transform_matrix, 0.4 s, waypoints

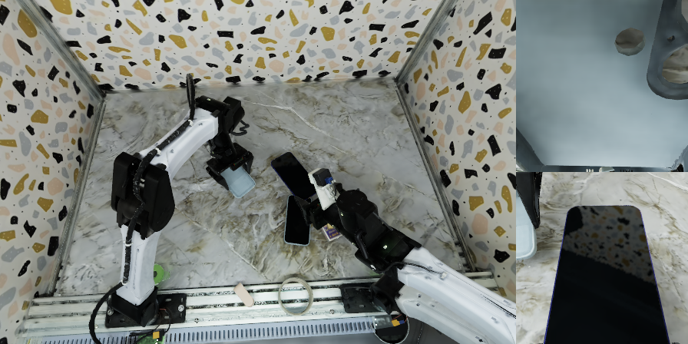R 251 -133 124, 75 43 -50, 49 -87 -1, 71. L 329 62 76, -30 -23 -93, 61 -79 0, 74. Camera -8 10 775, 45 -1 -89, -5 -100 -1
right matrix: 0.443 0.491 0.750 0.251 0.240 -0.871 0.428 -0.133 0.864 -0.010 -0.503 0.124; gripper: 0.071
left matrix: 0.733 0.612 -0.298 0.329 0.569 -0.791 -0.225 0.062 -0.373 -0.005 -0.928 0.076; gripper: 0.074

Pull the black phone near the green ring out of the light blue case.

right matrix: 0.487 0.338 0.805 0.353 0.178 -0.941 0.287 -0.189 0.855 0.003 -0.518 0.062; gripper: 0.030
left matrix: 0.731 0.612 -0.301 0.328 0.570 -0.791 -0.223 0.062 -0.375 -0.009 -0.927 0.077; gripper: 0.034
